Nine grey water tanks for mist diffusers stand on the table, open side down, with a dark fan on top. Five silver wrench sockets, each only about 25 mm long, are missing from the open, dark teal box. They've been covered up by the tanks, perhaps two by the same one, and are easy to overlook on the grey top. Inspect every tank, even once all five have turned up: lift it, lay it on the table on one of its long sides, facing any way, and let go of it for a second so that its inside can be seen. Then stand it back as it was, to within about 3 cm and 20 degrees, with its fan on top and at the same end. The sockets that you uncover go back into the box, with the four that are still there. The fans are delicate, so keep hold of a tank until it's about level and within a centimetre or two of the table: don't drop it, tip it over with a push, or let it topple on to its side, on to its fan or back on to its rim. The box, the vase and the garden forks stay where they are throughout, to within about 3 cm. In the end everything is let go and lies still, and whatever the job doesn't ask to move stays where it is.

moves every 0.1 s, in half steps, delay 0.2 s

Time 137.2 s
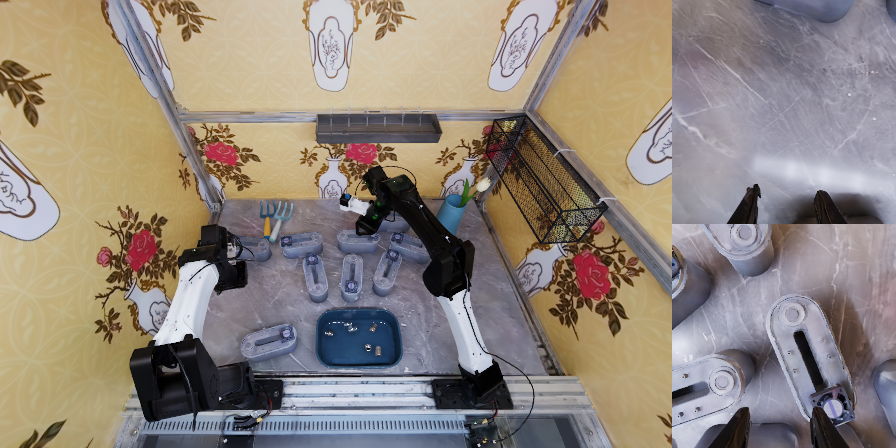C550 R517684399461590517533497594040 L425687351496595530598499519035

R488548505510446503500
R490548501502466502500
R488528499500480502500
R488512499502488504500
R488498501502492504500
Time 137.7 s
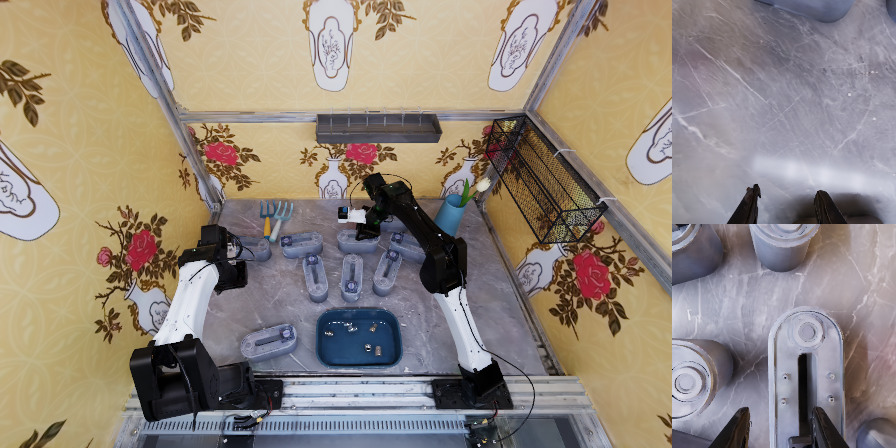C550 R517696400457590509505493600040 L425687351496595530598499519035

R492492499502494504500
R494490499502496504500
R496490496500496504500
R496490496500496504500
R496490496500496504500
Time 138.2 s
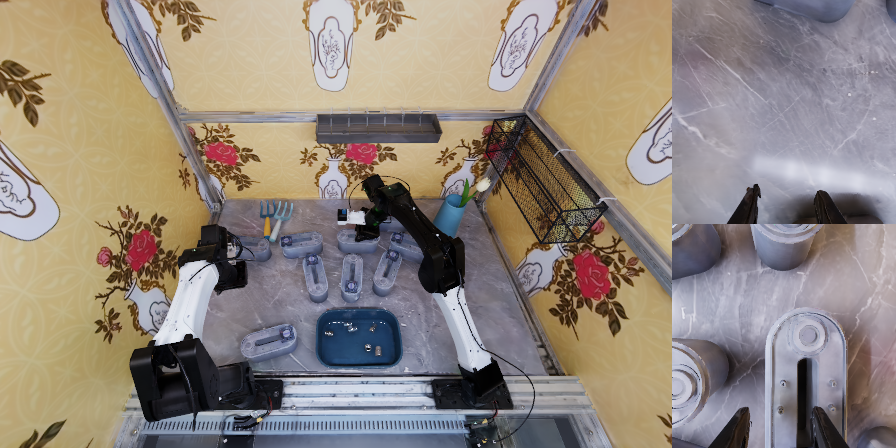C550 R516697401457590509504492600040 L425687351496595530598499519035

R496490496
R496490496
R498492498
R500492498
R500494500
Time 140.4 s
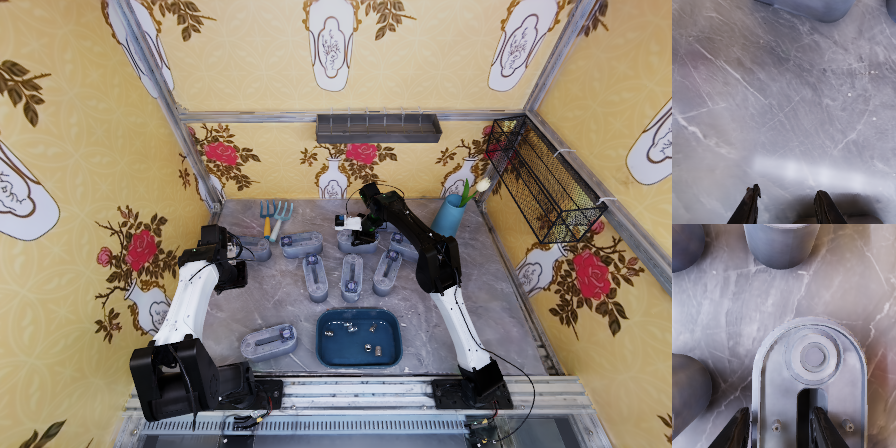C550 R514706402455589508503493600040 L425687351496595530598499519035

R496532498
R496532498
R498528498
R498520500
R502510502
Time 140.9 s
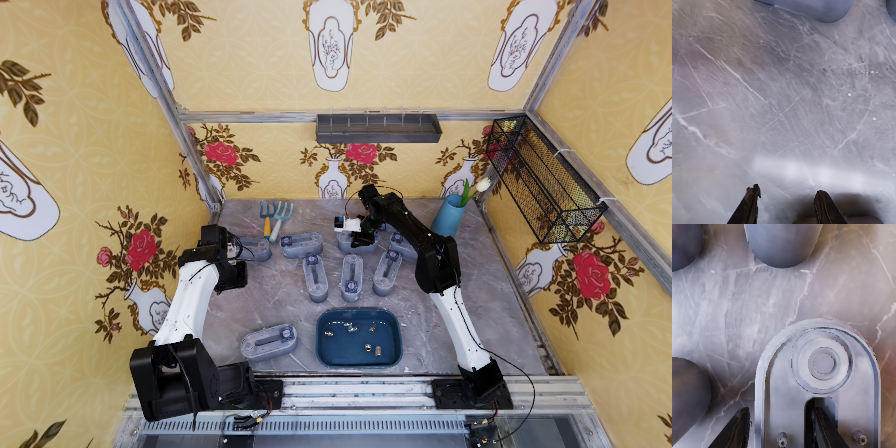C550 R513709402455589507504494600040 L425687351496595530598499519035

R502502504
R502496504
R502496502
R502496502
R500496502
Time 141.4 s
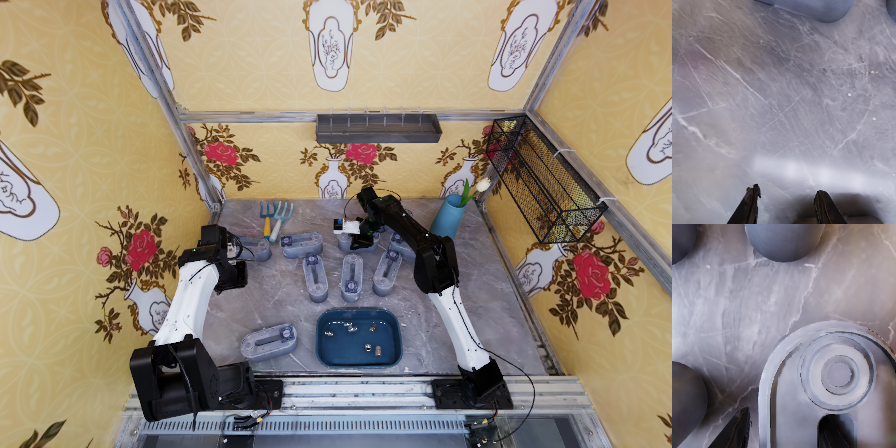C550 R513711402456590507504495600040 L425687351496595530598499519035

R500496500
R500496500
R500496500
R500496500
R500496500
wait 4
R500496500
hold
R500496500500500500460
R500496500500500500460
R500498498500500500477
R500496500500500500477
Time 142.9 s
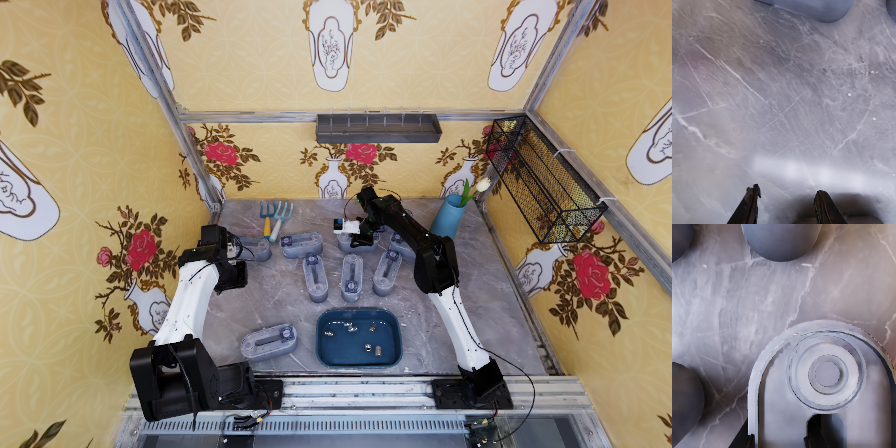C550 R513711402456590507504494600023 L425687351496595530598499519035

R500496500500500500477
R502474496498500500490
R501450490
R495404494503504512490
R492378497506508521490
R493342487500514536490
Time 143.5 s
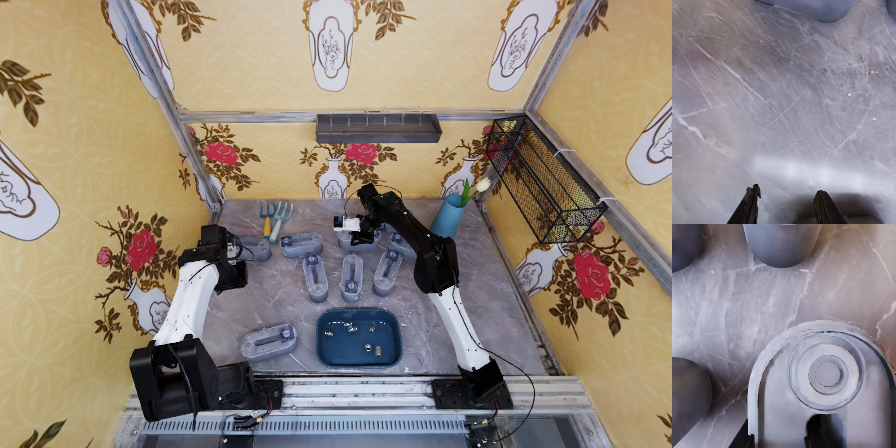C550 R513705402456589508504493600023 L425687351496595530598499519035

R494294482499520550490
R518278458485526552490
R546286435467532550490
R564344421448534539490
R570402415431534531490
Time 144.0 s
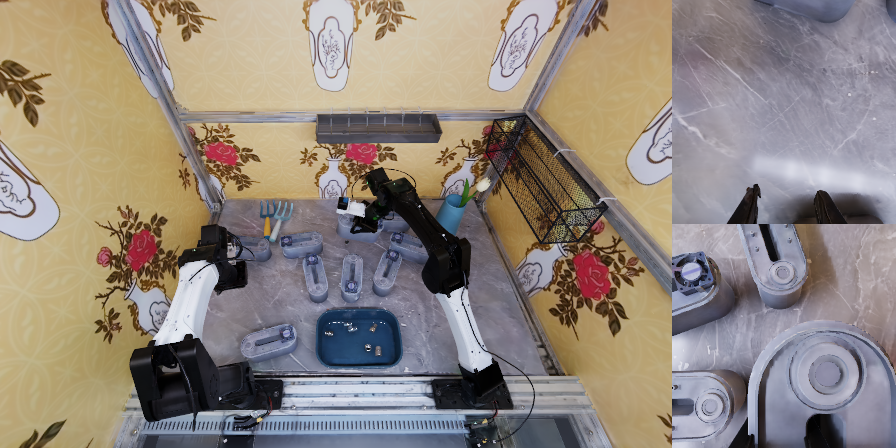C550 R515678398440580510518501598023 L425687351496595530598499519035

R566446419427532530490
R561464426429534531490
R572462412436540541490
R581448405449546549490
R588438401457552555490
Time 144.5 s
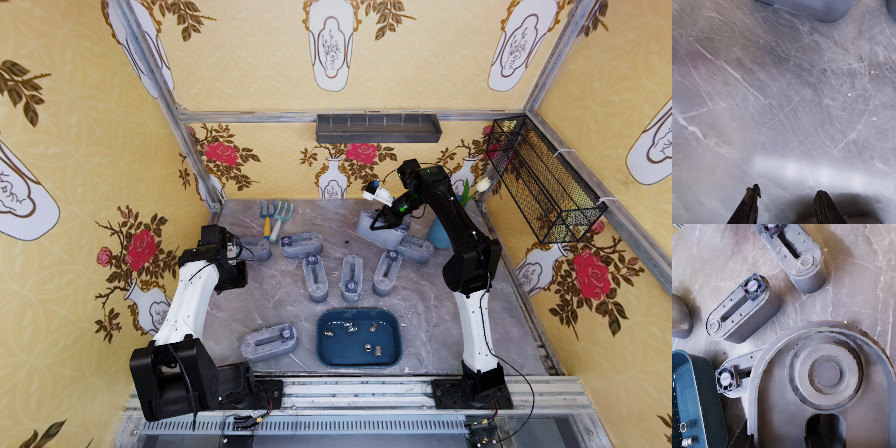C550 R530670386430571493539545580023 L425687351496595530598499519035

R585434411468556558490
R579460424472556559490
R577490428472554559490
R571534443476552561490
R566564453480550562490
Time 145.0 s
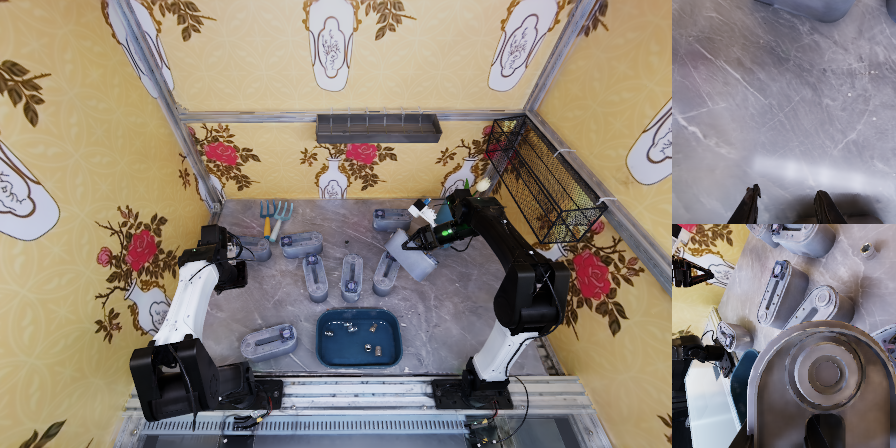C550 R554669364412548509547579539023 L425687351496595530598499519035

R554594460484544560490
R547608469488538558490
R538598476495532549490
R532590483498528540490
R525568487501520530490
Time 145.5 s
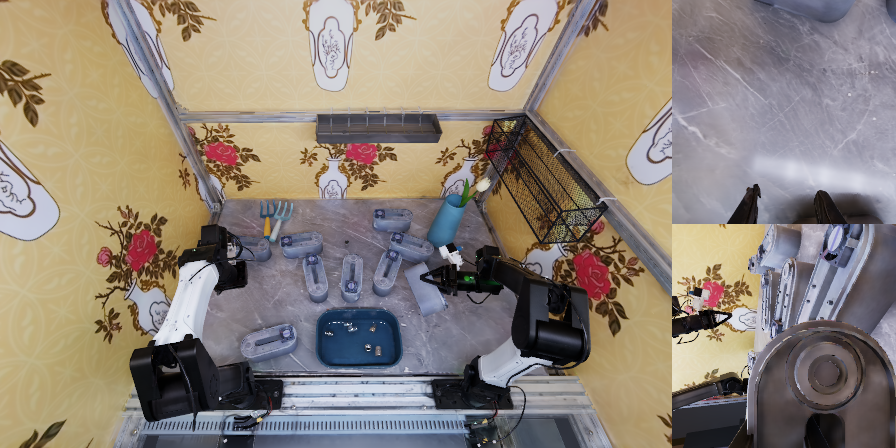C550 R565694352408525530528596506023 L425687351496595530598499519035

R519552492504516524490
R512534497508510517490
R505526493507506513490
R502516496505504512490
R501520492501502508490
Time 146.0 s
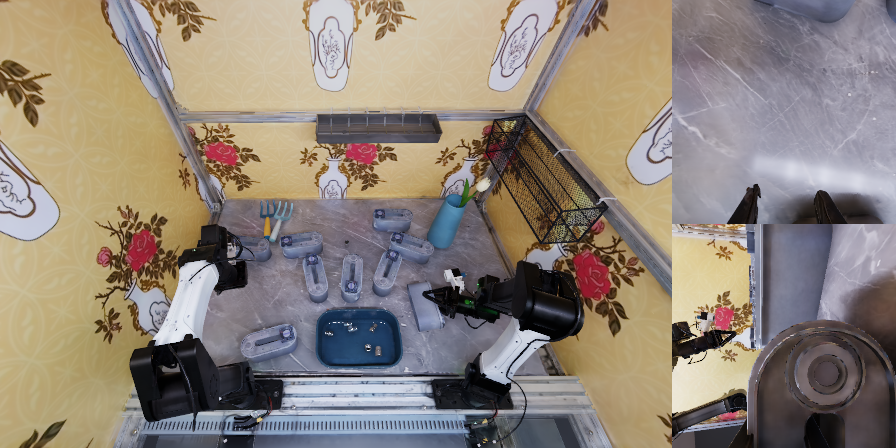C550 R568705351408515537517598502023 L425687351496595530598499519035

R499518490
R499516490
R499516492499500494517
R501516492499500494517
R499516492497500494515
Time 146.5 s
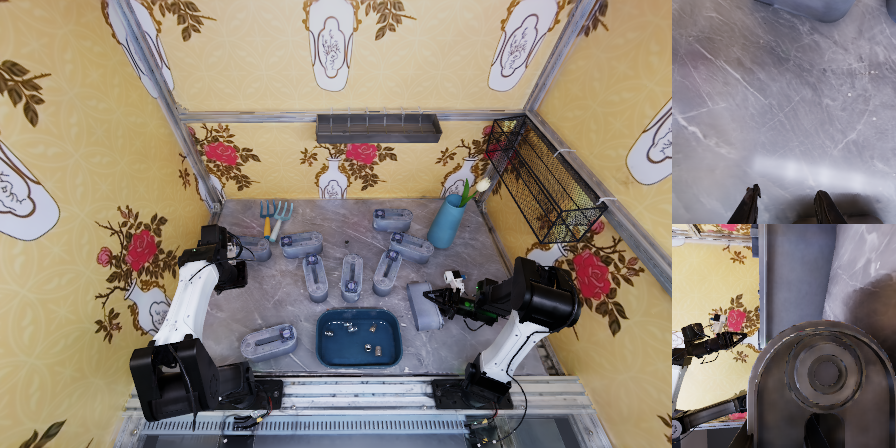C550 R569706351408512538514599502031 L425687351496595530598499519035

R499512492
R499512492
R499512492
R515508490498510498500
R533506491496518498500
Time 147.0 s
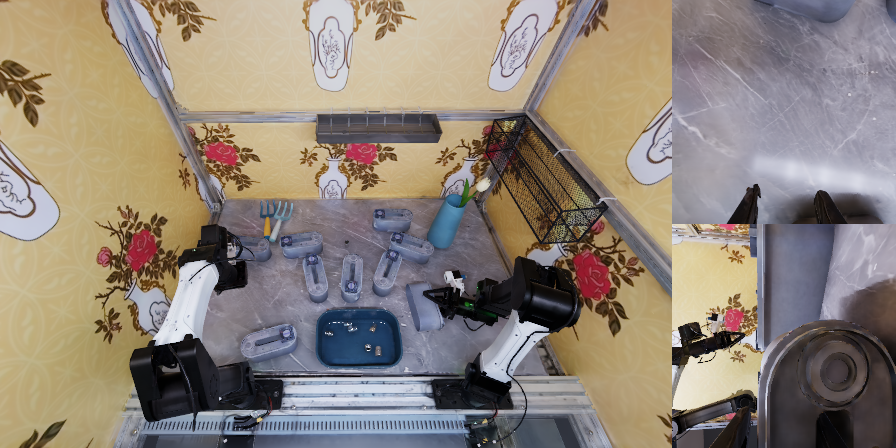C550 R569706351408512538514599503038 L425687351496595530598499519035

R547504491496524496500
R550498497498524496500
R538492498500518496500
R526488497502514498500
R514486499502508500500
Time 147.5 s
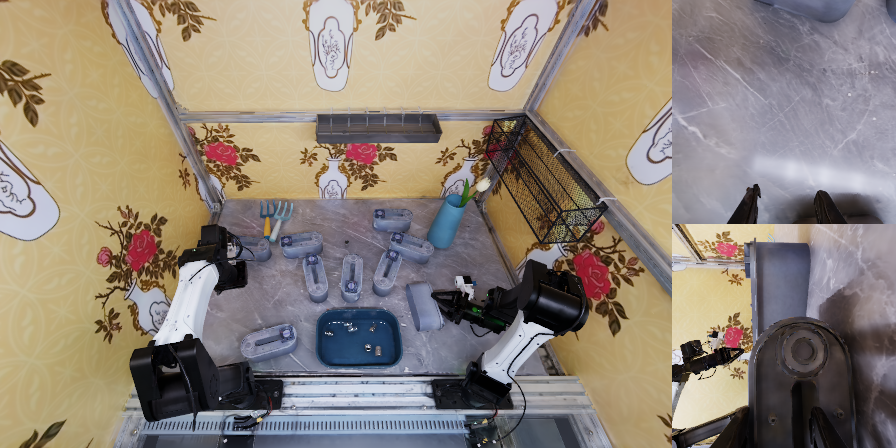C550 R578708350415514551515599498038 L425687351496595530598499519035

R506484499
R504484504
R502484504
R502484504
R502484504
R502484502
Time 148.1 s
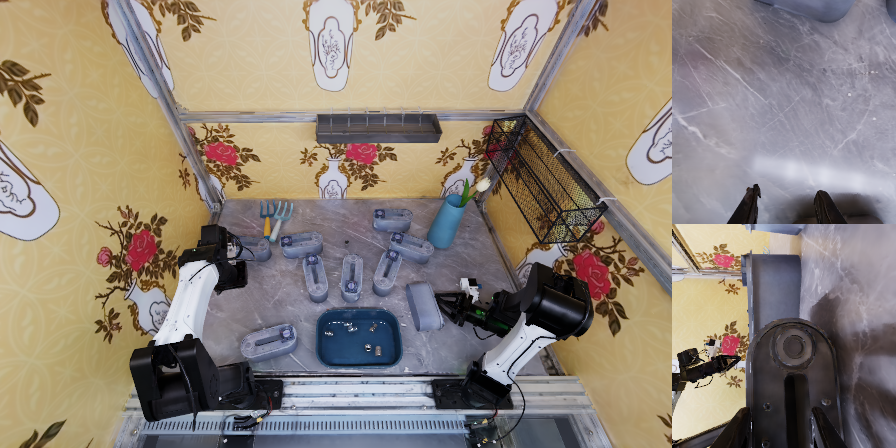C550 R579708349416515553516599497038 L425687351496595530598499519035

R500488502
R500492500
R498494500
R498494500
R498496500
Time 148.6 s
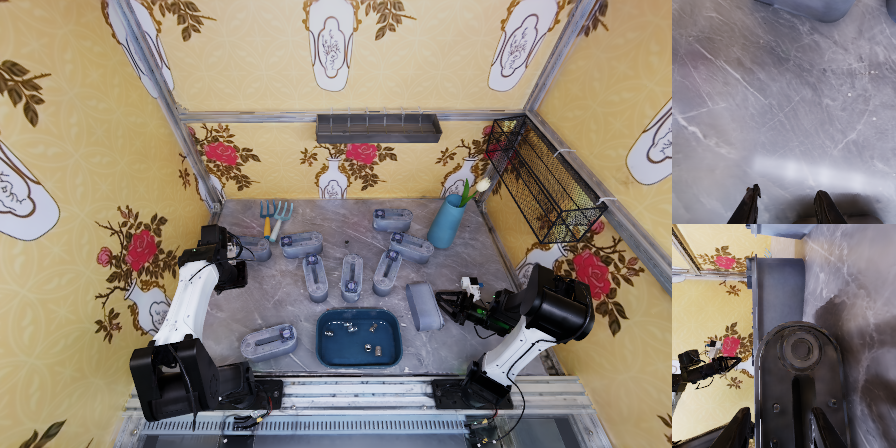C550 R579707350417515553516599497038 L425687351496595530598499519035

hold
hold
hold
hold
hold
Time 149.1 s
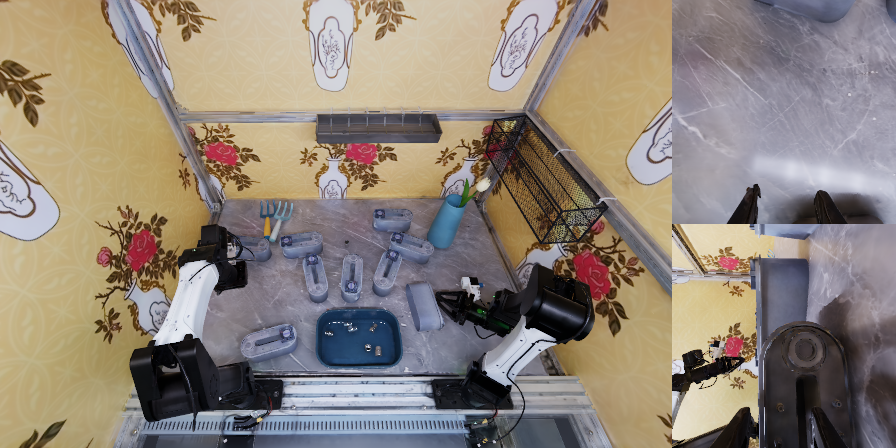C550 R579706350417514554515599498038 L425687351496595530598499519035

L513482505498506500500
L525466510496512500500
L565454542498528500500
L597454569502542500500
L627472584500558500511
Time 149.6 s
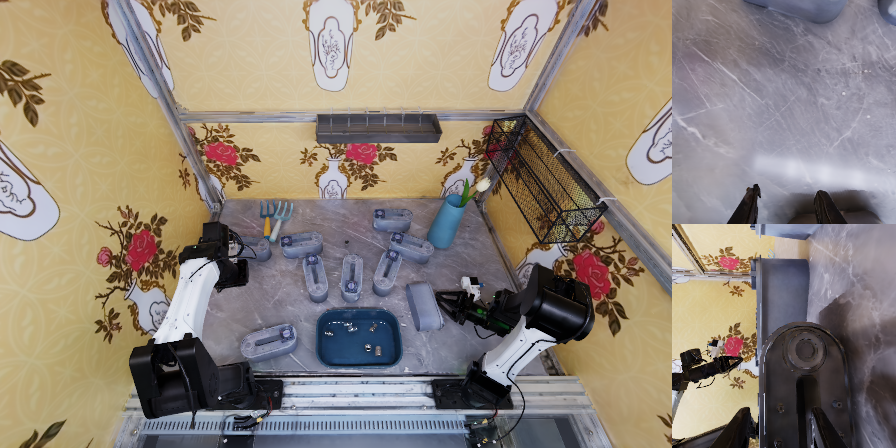C550 R579706350417514554515599498038 L429683354497595530599499513035

L635488587498566500511
L637496587498572500506
L639500586498578500500
L639498584498578498500
L641498584500578498500
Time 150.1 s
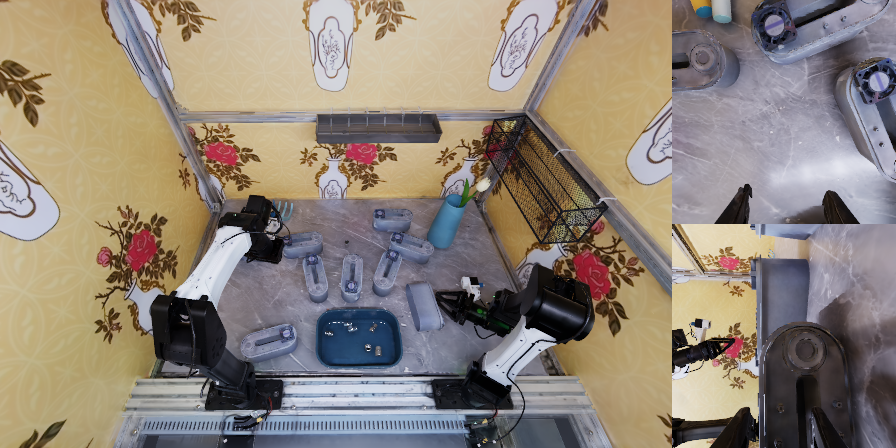C550 R579706350417514554515599498038 L456680372509596528595499470046

L641506584500572496500
L641516582500566496500
L634542577498554498500
L628564574496544498500
L613584565496530498500
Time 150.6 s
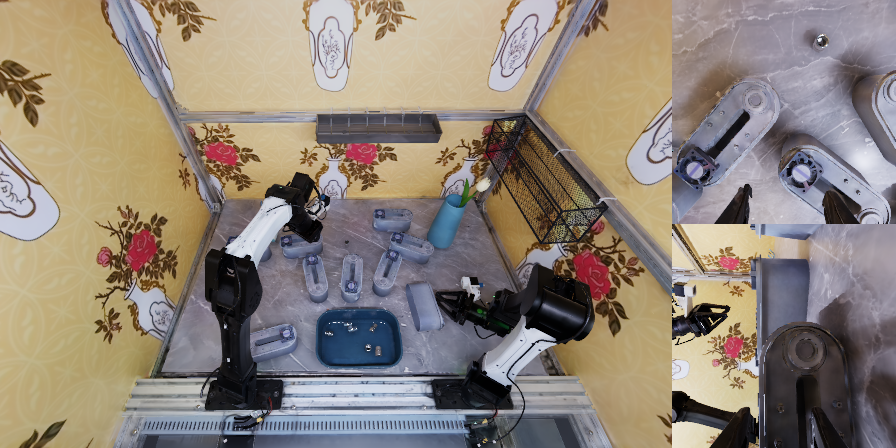C550 R579706350417514554515599498038 L488683395523595523572500431046

L601592560496522498500
L570580541498514498500
L549562529500510498500
L525542508498506498500
L517526508500506498500
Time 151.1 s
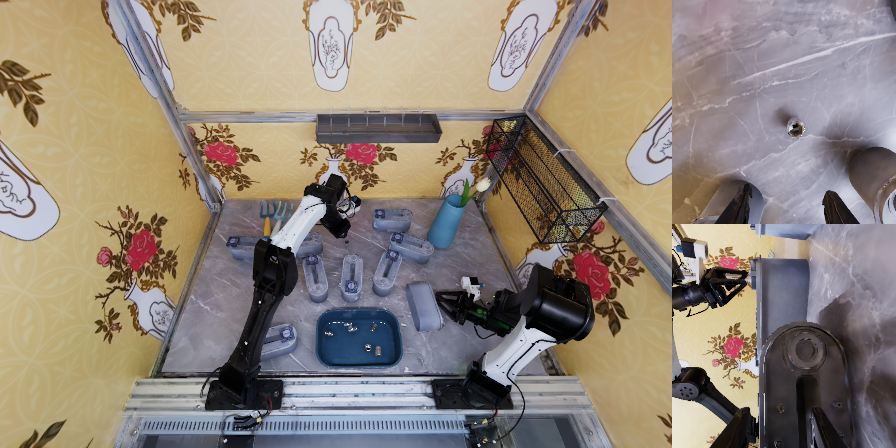C550 R579706350417514554515599498038 L504700405525595519563499423046

L513516505
L511516505
L508514503
L508514503
L508512503
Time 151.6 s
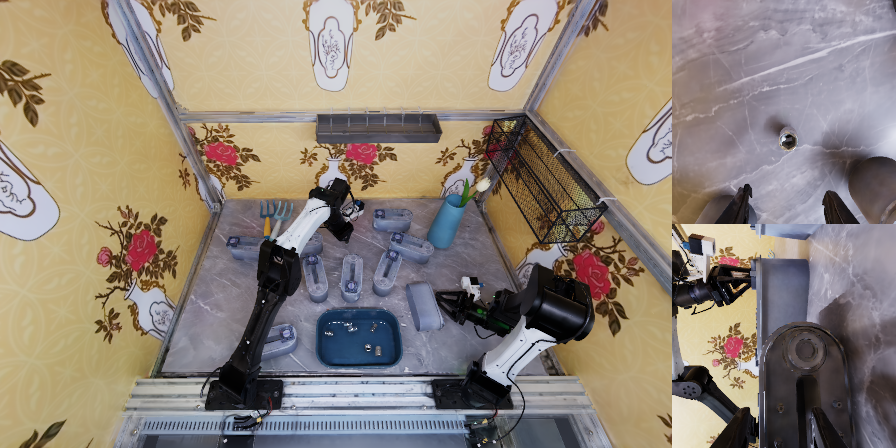C550 R579706350417514554515599498038 L505701405525595519563499422046

L506512503
L506512503
L504506502
hold
L502496502
hold
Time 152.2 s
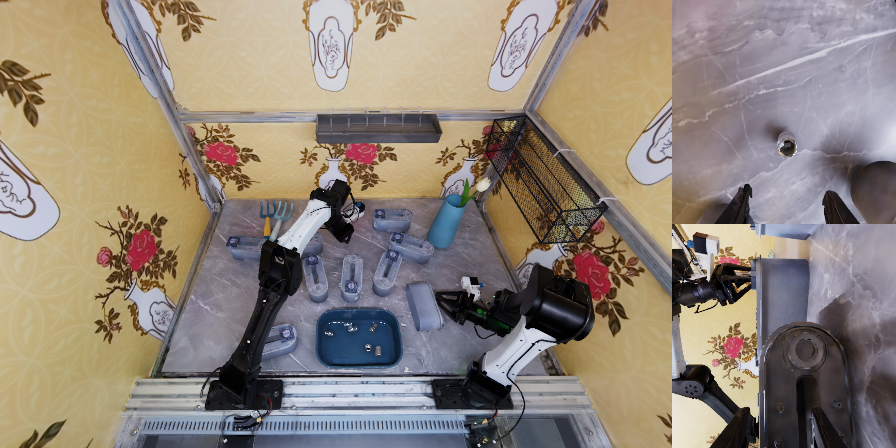C550 R579706350417514554515599498038 L506703406526595518561498421046

hold
hold
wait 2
L505518508502500500500
L512534517506498497500
L514556515
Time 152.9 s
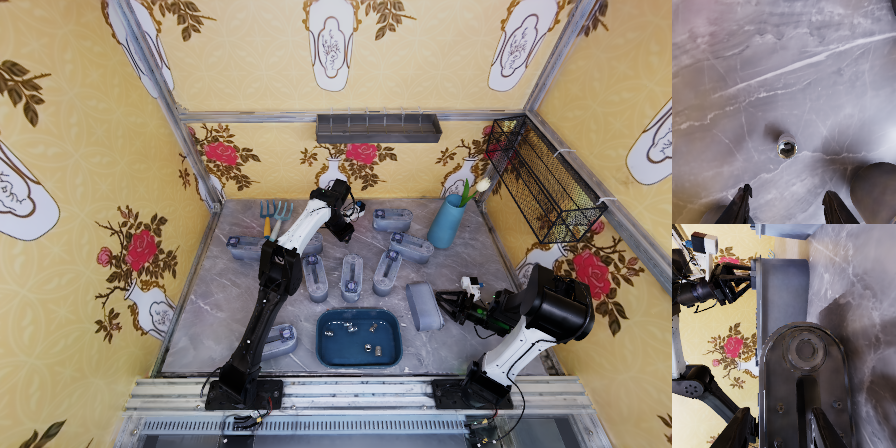C550 R579706350417514554515599498038 L507703407527594519561499421046

L511576509500498500500
L507564507
L509550509502498500500
L506544503
L504546500
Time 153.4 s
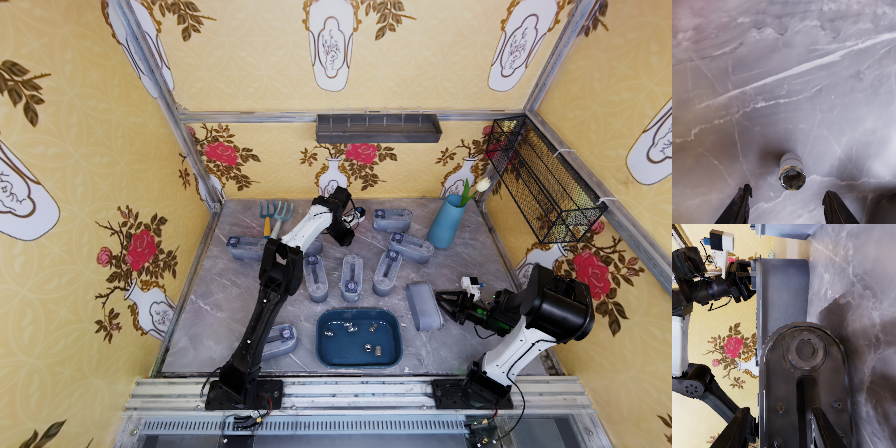C550 R579706350417514554515599498038 L507713408527594520561499421046

L499544494494498503500
L499540494494498503500
L497530494494498503500
L500518496
L500510496
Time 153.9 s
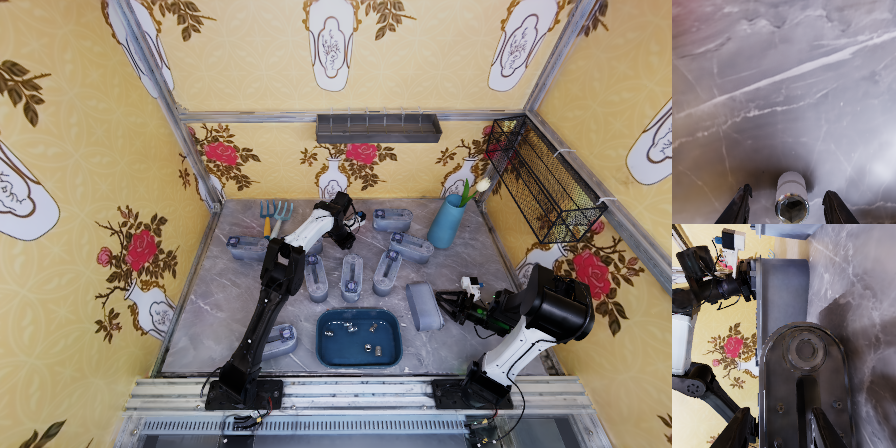C550 R579706350417514554515599498038 L508719408527595519561498421046

L500508496
L500508496
L500508496
L500508496
L500508496
L498508496
L498508496
L498506496
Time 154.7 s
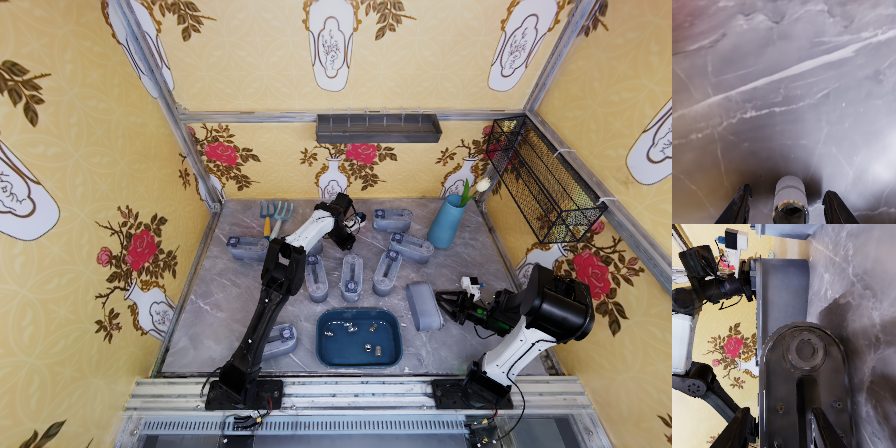C550 R579706350417514554515599498038 L508719408527594519561498421046

L498504498
hold
hold
L498502500500500502460
L498502500500500502460
L498500500500500502475
